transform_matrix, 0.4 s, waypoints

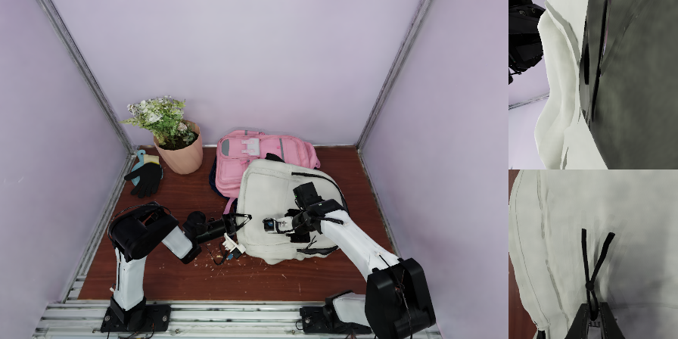R 246 -169 106, 20 36 -91, 97 4 23, 8. L 296 -31 103, 38 -92 -5, 29 17 -94, 29. Camera -120 -71 876, 64 2 -77, 1 -100 -1
right matrix: -0.120 0.973 0.196 0.246 0.932 0.043 0.360 -0.169 0.342 0.226 -0.912 0.106; gripper: 0.008
left matrix: -0.879 0.294 0.377 0.296 -0.338 0.175 -0.925 -0.031 -0.338 -0.940 -0.054 0.103; gripper: 0.029

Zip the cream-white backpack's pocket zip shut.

right matrix: -0.200 0.965 0.169 0.257 0.782 0.053 0.621 -0.170 0.590 0.256 -0.765 0.117; gripper: 0.000
left matrix: -0.860 0.316 0.401 0.300 -0.358 0.185 -0.915 -0.029 -0.363 -0.931 -0.046 0.105; gripper: 0.000
